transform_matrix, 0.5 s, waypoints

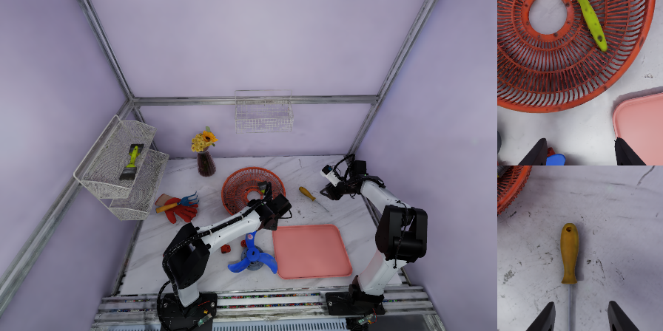R 438 -282 102, 45 41 -79, 67 -75 -1, 47. L 281 22 117, 44 -3 -90, -18 -98 -5, 56. Camera -109 88 906, 66 -1 -75, -1 -100 0
right matrix: 0.599 0.665 0.446 0.438 0.521 -0.747 0.413 -0.282 0.608 -0.015 -0.794 0.102; gripper: 0.047
left matrix: 0.879 -0.182 0.440 0.281 -0.186 -0.982 -0.034 0.022 0.438 -0.052 -0.897 0.117; gripper: 0.056

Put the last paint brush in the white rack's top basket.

right matrix: 0.599 0.665 0.446 0.438 0.521 -0.747 0.414 -0.282 0.608 -0.015 -0.794 0.103; gripper: 0.048
left matrix: 0.772 0.182 0.608 0.412 0.131 -0.983 0.128 -0.017 0.621 -0.019 -0.783 0.095; gripper: 0.051
